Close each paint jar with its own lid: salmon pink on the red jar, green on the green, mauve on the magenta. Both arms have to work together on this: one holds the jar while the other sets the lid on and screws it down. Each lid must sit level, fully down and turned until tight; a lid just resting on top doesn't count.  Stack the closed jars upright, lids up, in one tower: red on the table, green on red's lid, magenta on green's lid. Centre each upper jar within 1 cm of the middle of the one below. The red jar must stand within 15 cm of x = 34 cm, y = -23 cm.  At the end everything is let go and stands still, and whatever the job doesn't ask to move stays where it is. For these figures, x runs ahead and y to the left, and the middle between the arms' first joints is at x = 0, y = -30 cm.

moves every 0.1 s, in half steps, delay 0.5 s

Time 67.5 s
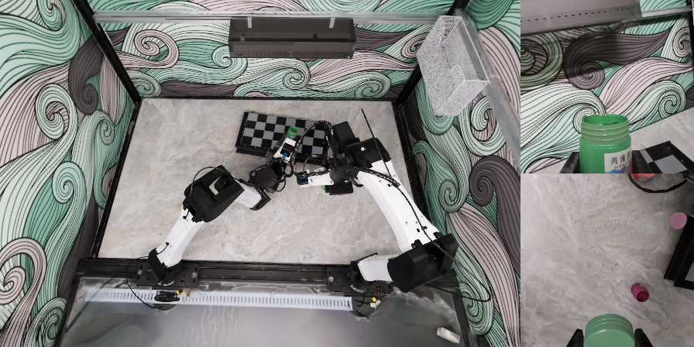C562 R549697345481597518491480598034 L525699398543473586589526463032

R490484490502488509490 L548500414498520500490
R491484492503492507490 L530500441498514500490
R493484493503496507490 L520500461498510500490
R495486493503498505490 L510500480
R499490496 L504500491
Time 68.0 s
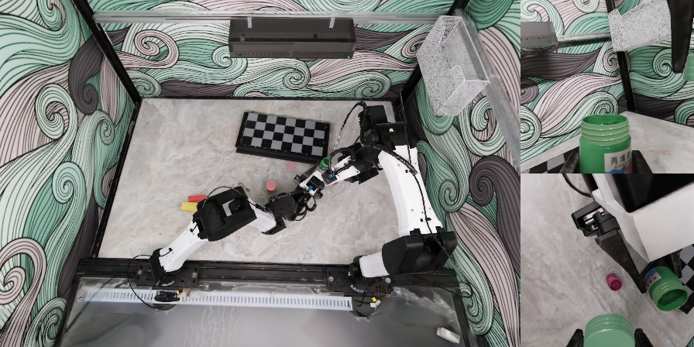C562 R559692350474595514458476588034 L549699367564473572577526442032

R501492496
R500492498
R500494498
hold
hold
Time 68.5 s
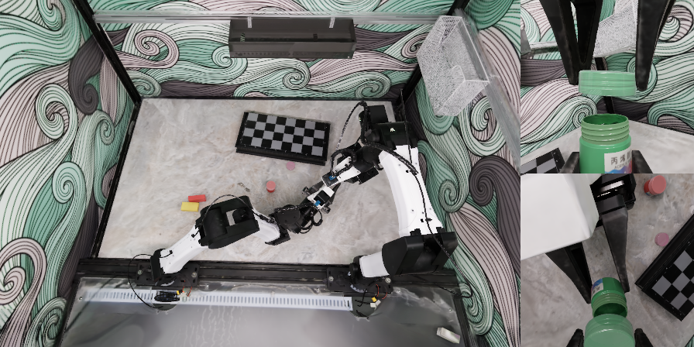C562 R558691349471595513455475586034 L554699357569473567572526436032

hold
hold
R500506502496502499490
R499510504
R499518506490506500490
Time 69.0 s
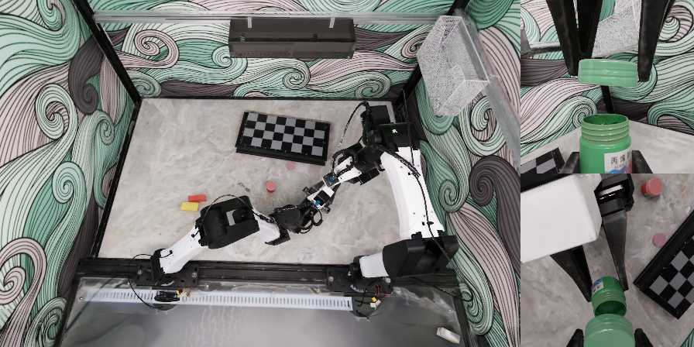C562 R558690349470594514455473585034 L554699357569473567572526436032

R498526510485508501490
R500532512482512500490
R498534512480514500490 L500496498
R498532508482516500490 L500496498
R497528505482516500490 L500494498
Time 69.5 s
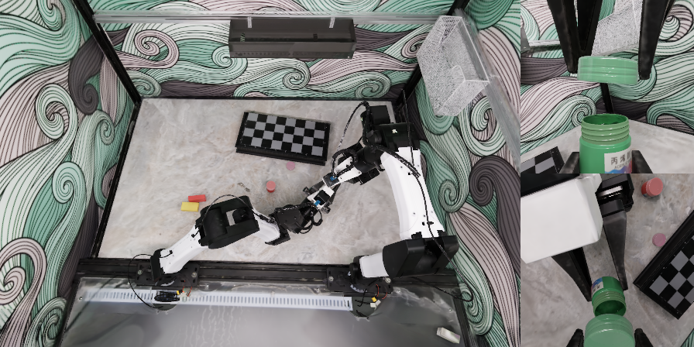C562 R558690349470594514456473585034 L555700357569474567572525436032

R495530503484512499490 L500494498
R493532503482508498490 L500494500
R496530501484504499490 L500496500
R496528501486502499490 L500496500
R496522499490502500490
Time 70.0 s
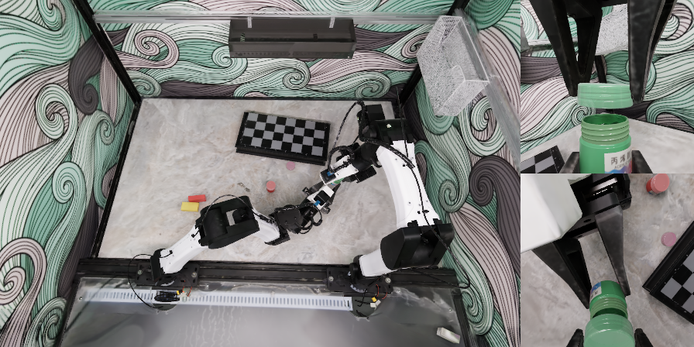C562 R557694350470595508461480590034 L555700357569474567572526435032

R496518499492502498490 L498494500
R496516499492502498490 L498494500
R496518499492500498490 L498494500
R496516499492500498490 L500494500
R496518499492500498490 L500494500
